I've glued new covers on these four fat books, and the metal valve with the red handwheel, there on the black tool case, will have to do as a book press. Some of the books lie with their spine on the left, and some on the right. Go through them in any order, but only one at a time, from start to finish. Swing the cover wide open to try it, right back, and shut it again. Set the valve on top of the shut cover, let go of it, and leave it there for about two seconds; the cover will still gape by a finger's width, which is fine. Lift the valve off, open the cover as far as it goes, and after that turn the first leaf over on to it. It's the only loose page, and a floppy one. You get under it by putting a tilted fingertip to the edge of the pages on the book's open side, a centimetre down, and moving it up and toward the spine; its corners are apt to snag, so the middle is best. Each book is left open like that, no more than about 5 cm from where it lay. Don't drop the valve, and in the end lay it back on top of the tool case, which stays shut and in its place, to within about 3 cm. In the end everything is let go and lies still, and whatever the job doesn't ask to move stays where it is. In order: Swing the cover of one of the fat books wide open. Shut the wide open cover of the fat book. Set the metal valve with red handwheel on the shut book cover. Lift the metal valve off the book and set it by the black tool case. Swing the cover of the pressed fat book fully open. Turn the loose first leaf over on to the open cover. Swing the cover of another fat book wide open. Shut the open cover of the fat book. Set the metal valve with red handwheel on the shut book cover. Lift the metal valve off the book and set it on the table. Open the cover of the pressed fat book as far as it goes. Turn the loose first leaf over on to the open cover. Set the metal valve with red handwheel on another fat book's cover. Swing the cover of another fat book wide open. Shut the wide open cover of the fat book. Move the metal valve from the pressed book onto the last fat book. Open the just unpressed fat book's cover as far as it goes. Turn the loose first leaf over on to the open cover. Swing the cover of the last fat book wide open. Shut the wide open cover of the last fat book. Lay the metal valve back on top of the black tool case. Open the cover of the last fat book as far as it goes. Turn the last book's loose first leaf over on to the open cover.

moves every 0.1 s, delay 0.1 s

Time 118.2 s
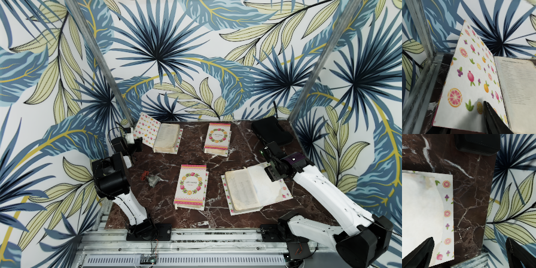C550 R592670342547577543579442517090 L401690406506537593599488498038

L489508510508504485512
L492506509507503488507
L496505508506503490512
L500502508506503493511
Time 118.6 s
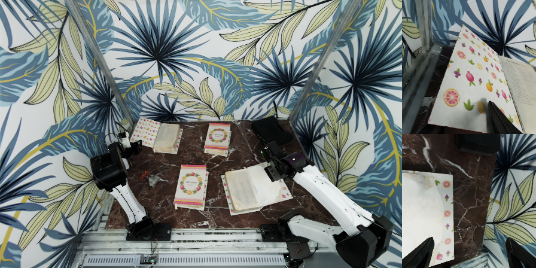C550 R592670342547577543579442517090 L397698407513533593595470497053

L500504503505503493513
L499503498505502494507
L499499485504502496500
L500497473503502498500
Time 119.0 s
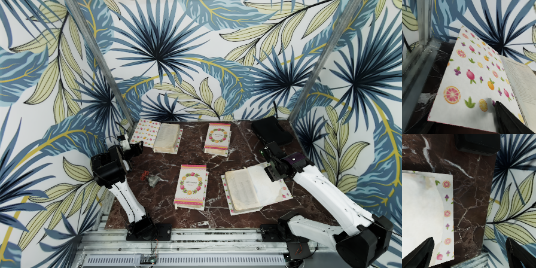C550 R592670342547577543579442517090 L397701406516530594593463496068

L500491468502502501500
L499485467501501504500
L501470479501502508500
L505455491503503512500
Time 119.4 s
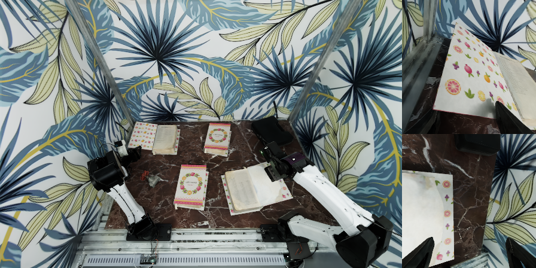C550 R592670342547577543579442517090 L396701396515529594592461497068

L517452499500503517500
L526461500496502521500
L536475502491501523500
L542486503487500525500
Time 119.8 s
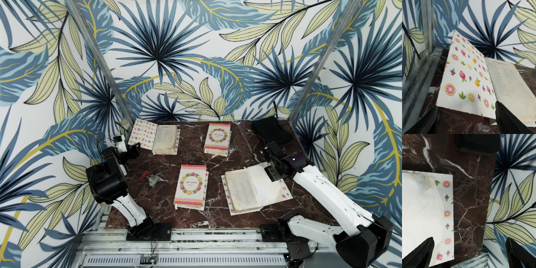C550 R592670342547577543579442517090 L400688395512531594597474496068

L529496501489499519500
L526498502489497520505
L525495506490496521505
L519489507493496518500
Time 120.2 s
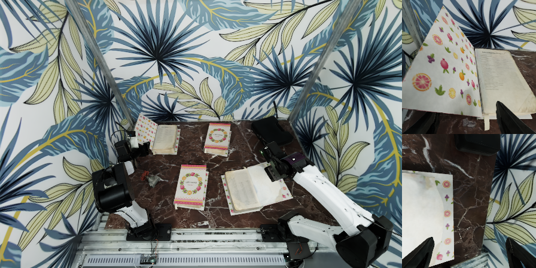C550 R592670342547577543579442517090 L413688396508545589600491496071

L524482511495497520500
L525481513495496521500
L519482511497496518500
L523482514497497519507
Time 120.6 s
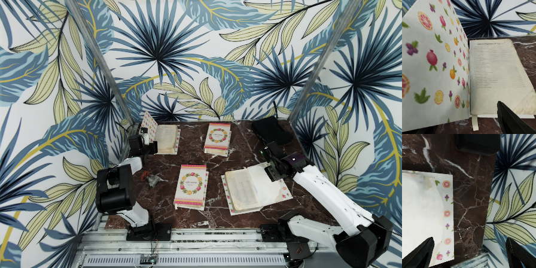C550 R592670342547577543579442517090 L423689399499554584600507497073

L523485515495496521507
L517487514496495519500
L522493515494496520500
L521500515492494522500
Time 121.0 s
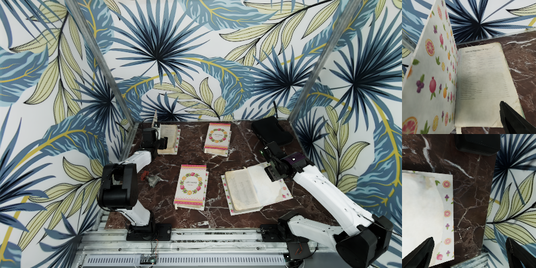C550 R592670342547577543579442517090 L433685404491556582597522496079

L517499514493494520500
L521499516493494522508
L520500516493493524508
L513498514495494521505
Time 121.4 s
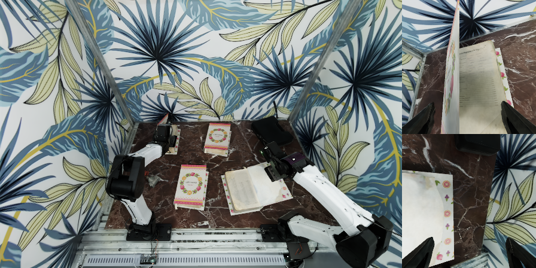C550 R592670342547577543579442517090 L442687409479560577592539495085

L515502513494494522500
L512503512493493523500
L509499513495493520500
L507502510495494521500
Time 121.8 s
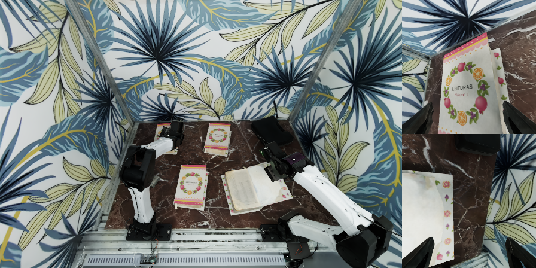C550 R592670342547577543579442517090 L449690415465559573584555496087

L503502506495494521500
L502501509496494520500
L502500505496495517500
L500499503497496515500
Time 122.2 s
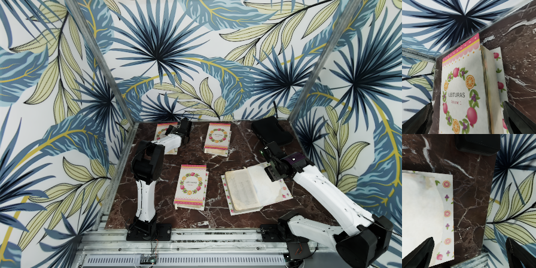C550 R592670342547577543579442517090 L452694419453556568574567495087

L498497502497496514500
L498498503498496513500
L499499503498497513500
L500499503497497513500
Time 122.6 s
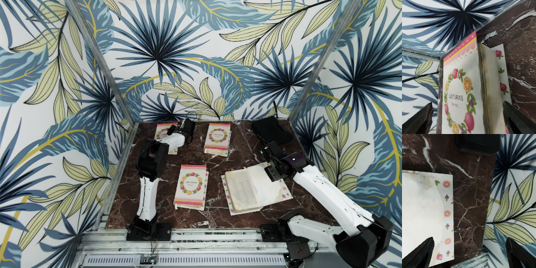C550 R592670342547577543579442517090 L452696420446553565567574495087

L500499503497497513500
L500496503498497511500
L500494500499498508500
L500492499500499506500
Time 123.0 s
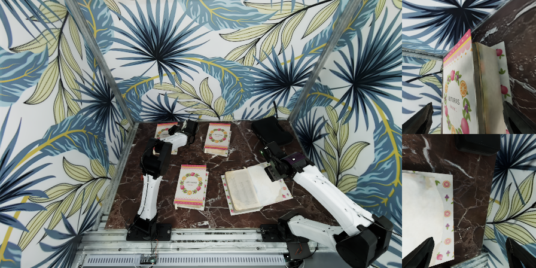C550 R592670342547577543579442517090 L452698422441551563562579494087

L500491499500499505500
L501491499500499505500
L501491499500499504500
L502493500500500503500
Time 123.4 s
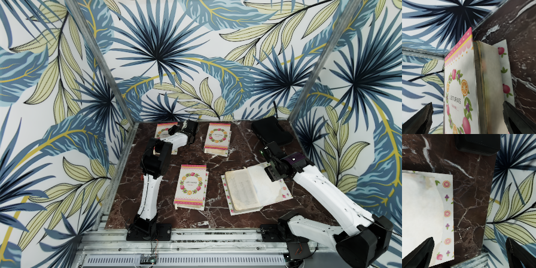C550 R592670342547577543579442517090 L451698421439549562560580495087

L501496500
hold
hold
hold
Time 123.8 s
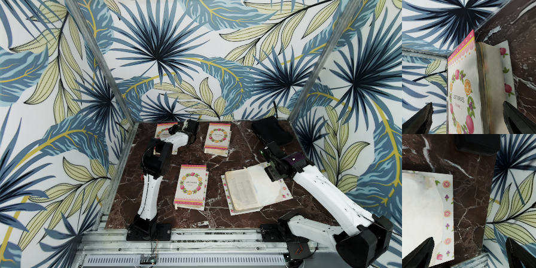C550 R592670342547577543579442517090 L452696421438548562558582494087

hold
L507500491503503499495
L513501481506506499495
L516500474508508498480
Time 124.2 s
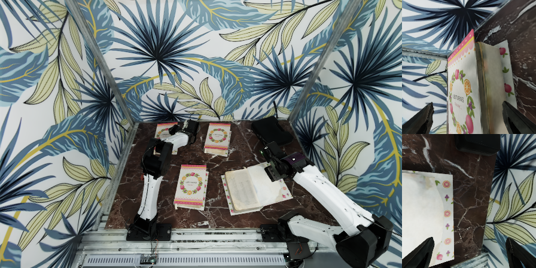C550 R592670342547577543579442517090 L452698420438548562557582493084

L517486476511508497483
L514472485516507494474
L511468488517507493482
L506472487515507494474
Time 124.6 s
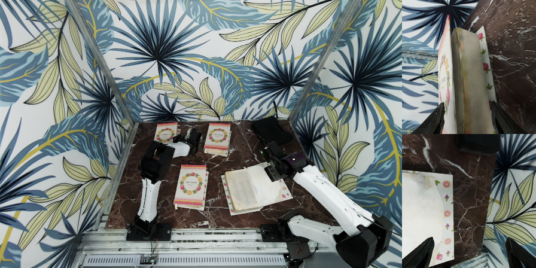C550 R592670342547577543579442517090 L457702410444546569555583490054

L505478488513506495483
L505481491512506495491
L504483494511505495500
L502484496510505495500
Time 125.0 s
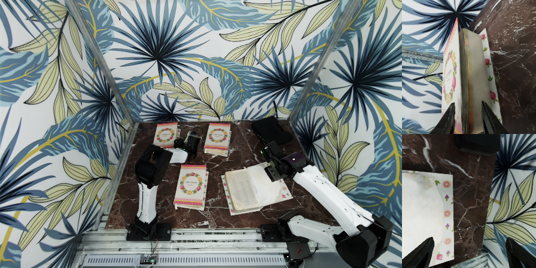C550 R592670342547577543579442517090 L457700405448541574555583493033

L501484497509505495500
L501486496509505495500
L501487496508506495500
L501487497508506495500
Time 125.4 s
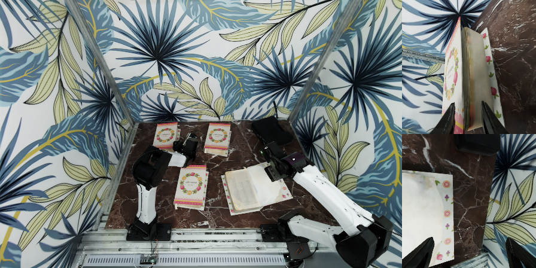C550 R592670342547577543579442517090 L456700403449538577555583494033

L503486500507505495500
L504484503507504494500
L504484503506503494500
L504486502505503494500
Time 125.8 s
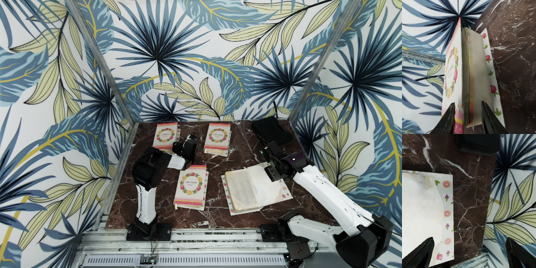C550 R592670342547577543579442517090 L456700402451537579555584495033

L503487502505503495500
L503489502504502496500
L502494501502501497500
hold
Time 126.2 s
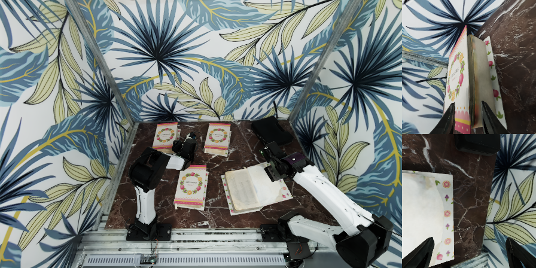C550 R592670342547577543579442517090 L457696403454535582558582497033

hold
L499502499
L499502499
L499502499
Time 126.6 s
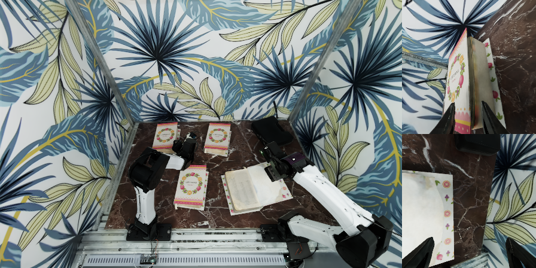C550 R592670342547577543579442517090 L458696403455535582559581497033

L499502499
L499502499
L499502499
hold
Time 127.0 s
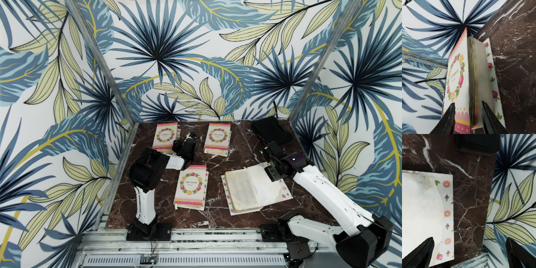C550 R592670342547577543579442517090 L458696403455535582559581497033

hold
hold
hold
hold
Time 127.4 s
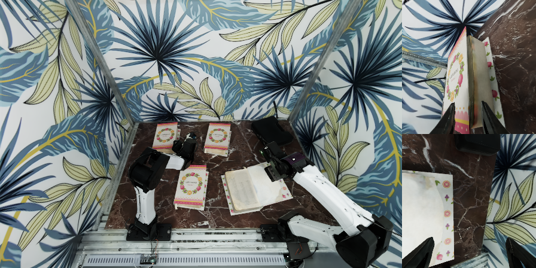C550 R592670342547577543579442517090 L458697402455536582559581497033

L494499501500499501500
L488499502500498501500
L483499503500497502500
L482499503500496502500
L485496504500497502500
L487493504500498502500
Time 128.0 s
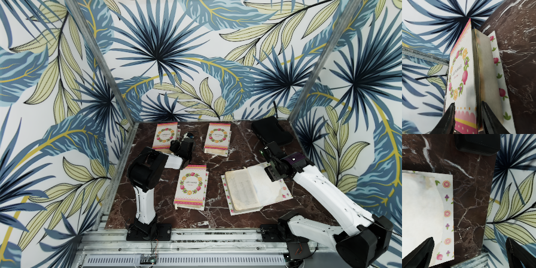C550 R592670342547577543579442517090 L453697403452536580558581498033

L485485503501499500500
L484477503501500498500
L482471502503503493500
L479470501503505490500
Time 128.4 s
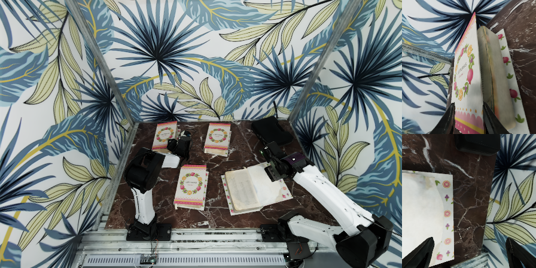C550 R592670342547577543579442517090 L449693403452536580560580500033

L480476500503506487500
L483481501503507486500
L487486501503508484500
L488488501503509484500
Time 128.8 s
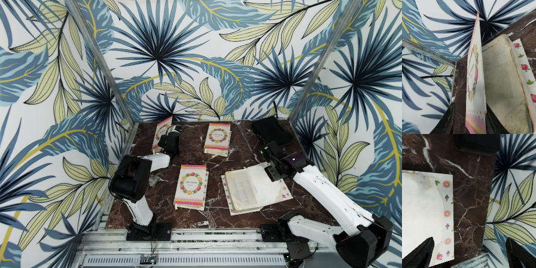C550 R592670342547577543579442517090 L441683403458537583570572503033

L488488501503508484500
L488488502504508483500
L487489502504508483500
L487490501504508483500
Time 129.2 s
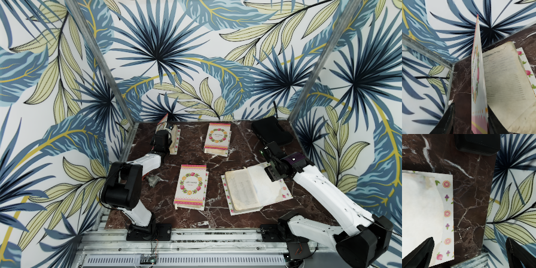C550 R592670342547577543579442517090 L434679403468539586580560502033

L486491501504507484500
L487492501504507484500
L486493502504507484500
L485494502505507484500
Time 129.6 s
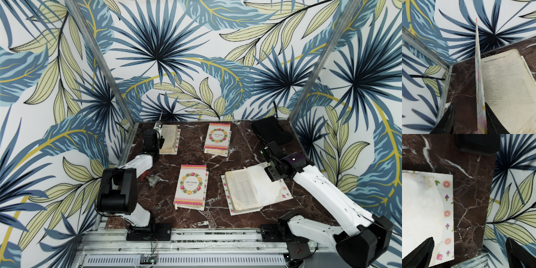C550 R592670342547577543579442517090 L427676403477540589589546502033

L483496502505507483500
L483497502505506483500
L483496503506506483500
L483496504507506483500
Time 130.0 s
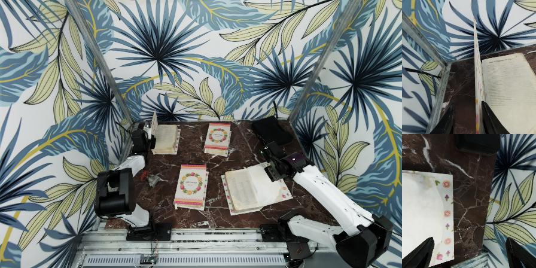C550 R592670342547577543579442517090 L418676402484540590595531503033

L482499505507506482500
L481504506507506481500
L480512506506506480500
L480516507506506480500
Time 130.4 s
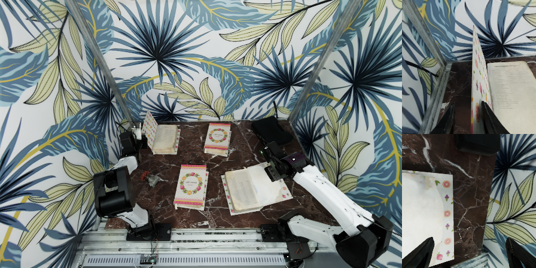C550 R592670342547577543579442517090 L409676402491538592599514504033

L480521507506506478500
L480524507507506477500
L483529506506506477519
L487531506506506477519
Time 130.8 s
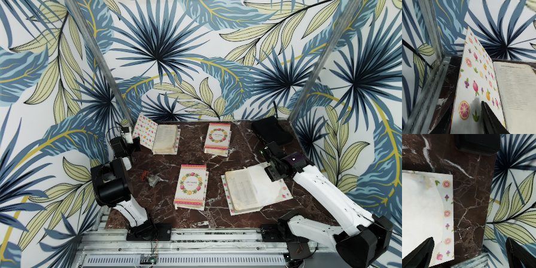C550 R592670342547577543579442517090 L399685402498537593599491505037

L495528506506506479527
L499525506506506481517
L502517504506506485520
L503513500506506487511
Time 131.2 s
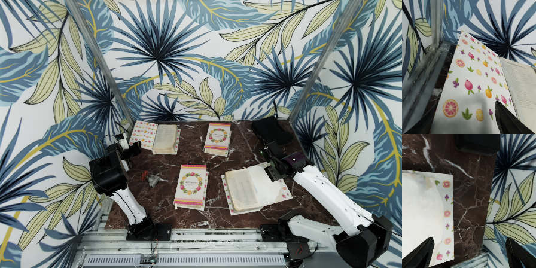C550 R592670342547577543579442517090 L395696402506535593595469506070

L502500488506505492506
L500493477505504496500
L499487468503504499500
L499476467505504502500
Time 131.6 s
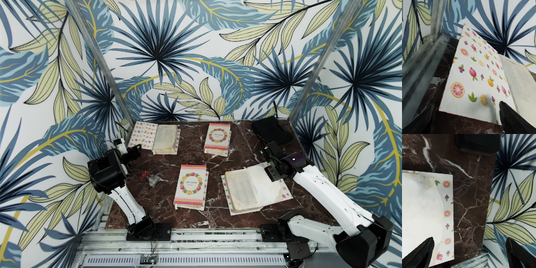C550 R592670342547577543579442517090 L394700397510534594591458505078

L501467472505505505500
L505470475504505506500
L510469485501506509500
L513468491500505511500
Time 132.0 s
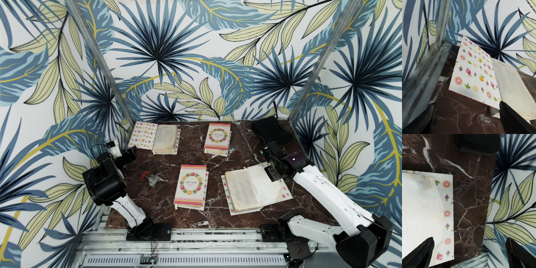C550 R592670342547577543579442517090 L393689388509529595592461504078

L522477504496505515500
L528487515492503518500
L534499524488502521500
L532504525486500523500
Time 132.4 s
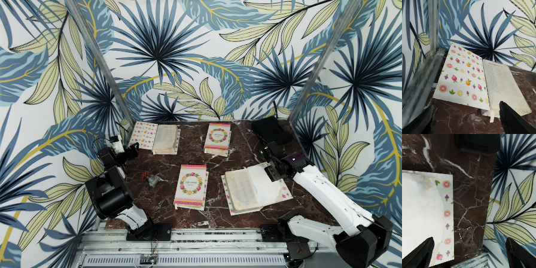C550 R592670342547577543579442517090 L401681389509533594596473500078

L518505518489498520500
L516504516490496520500
L519503517490496521500
L515499516492497519500
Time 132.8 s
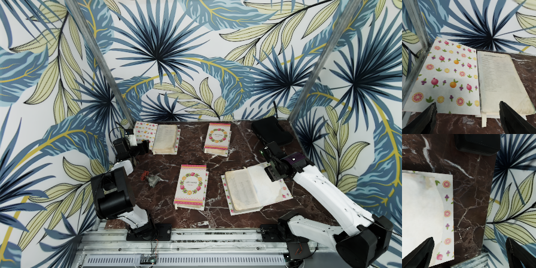C550 R592670342547577543579442517090 L412683395504546589599489501078

L520497518493498520505
L520501518492496522505
L515503515493496519500
L522506517491497520500
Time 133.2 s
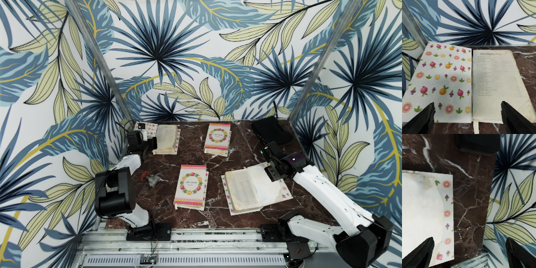C550 R592670342547577543579442517090 L422681401496552585600506501083

L521510517490496521500
L516509516491495519500
L522510516491496521500
L522511516490495523500
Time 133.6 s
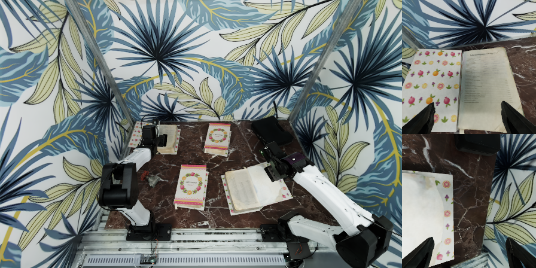C550 R592670342547577543579442517090 L432682406487557581597522500083

L515510514491495520500
L520512514491495522506
L520514514490494525506
L522516517489492528505
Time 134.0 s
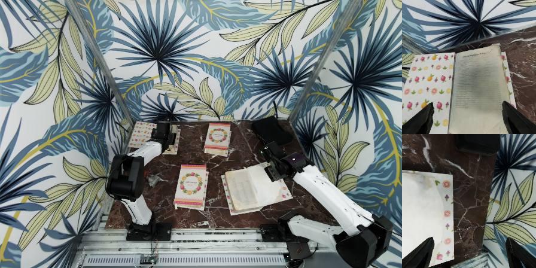C550 R592670342547577543579442517090 L440684410474559577592539500087

L522518515489493528500
L509516508491493523500
L500516506491492522500
L498515506492492522500
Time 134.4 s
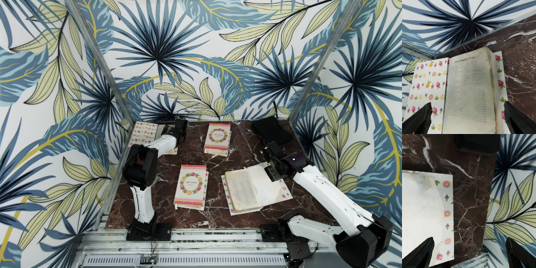C550 R592670342547577543579442517090 L450688415459558571582558499090

L501515508493493521500
L502515504493496517500
L500515502493497515500
L496512503494496514500
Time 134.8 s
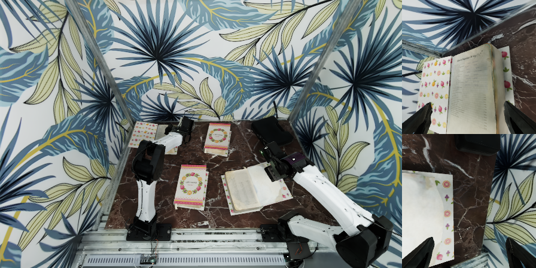C550 R592670342547577543579442517090 L450691418447554565572569501090

L496512505495496513500
L498514504495497513500
L499516503494497513500
L500516503494497513500
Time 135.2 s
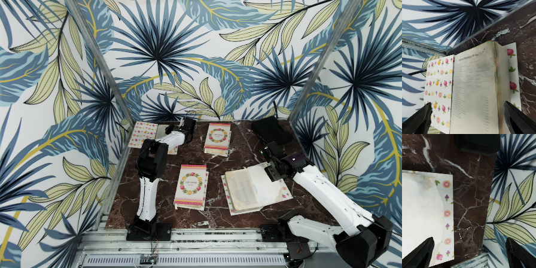C550 R592670342547577543579442517090 L449692419440551562566575501090

L500513503495498511500
L499510501496499509500
L499508500496499507500
L499507500497499506500
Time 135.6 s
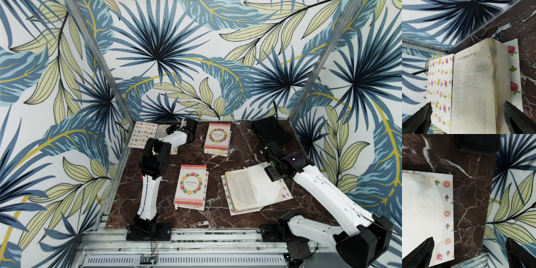C550 R592670342547577543579442517090 L449694420436549559561579501090

L500507501497500505500
L500509500497500505500
L501508500497500504500
L501505500498500503500
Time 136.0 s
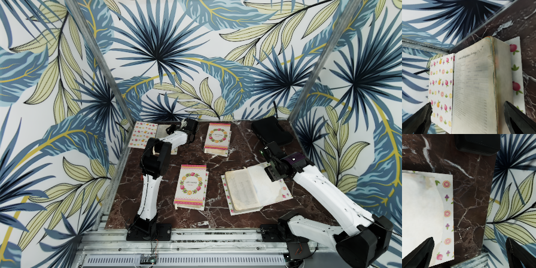C550 R592670342547577543579442517090 L449695420435548558559581500090

hold
hold
hold
hold
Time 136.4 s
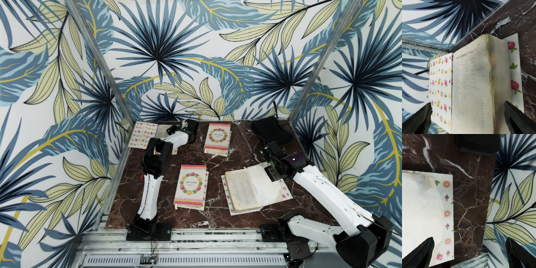C550 R592670342547577543579442517090 L449696420434547558557582498090

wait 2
L495499501
L489499502500498500500
L488496502
L488493502
L488490502500498500500
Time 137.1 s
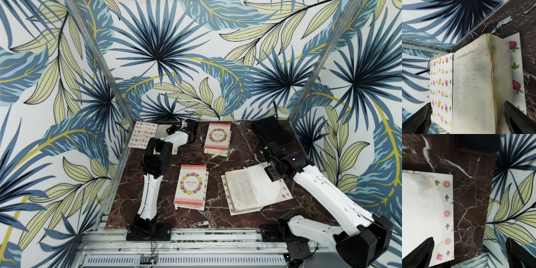C550 R592670342547577543579442517090 L448696420433547557557582498090

L488487502
L487482501
L484477501501498500500
L477467500
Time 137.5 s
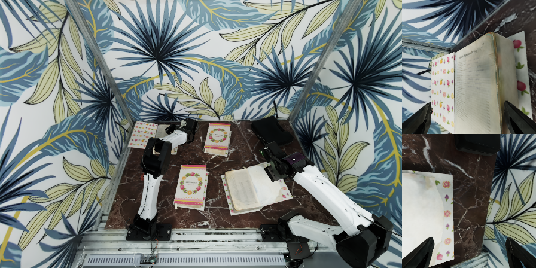C550 R592670342547577543579442517090 L447695420433548556556583497090

L471456500502499501500
L462446499503500502500
L458442499503501503500
L458451498503501503500
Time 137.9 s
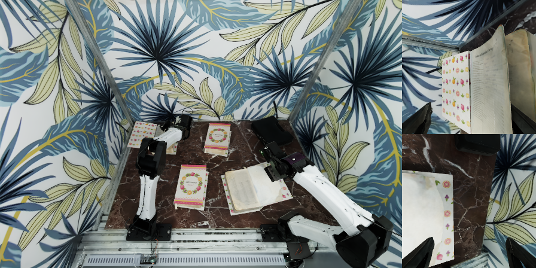C550 R592670342547577543579442517090 L438686420430546555553585498090

L459461500502502503500
L467474500501502502500
L466480501501502502500
L464481501501502502500
